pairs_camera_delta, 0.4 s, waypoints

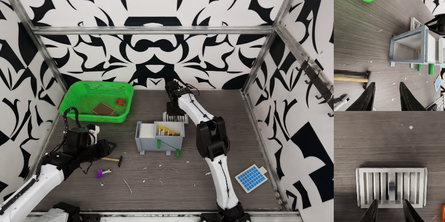R 46 11 1029, -2 30 95, 100 -1 2, 34. L -243 160 822, 47 -1 88, 80 -43 -42, 34. Camera 884, 1 -62 -79

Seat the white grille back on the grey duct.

R: position x=+2 y=+14 z=+27 rotation rx=-0.7 ry=+0.1 rz=-0.8 grip=+1 | L: position x=+0 y=+0 z=+0 rotation rx=-0.2 ry=+0.2 rz=+0.0 grip=+1
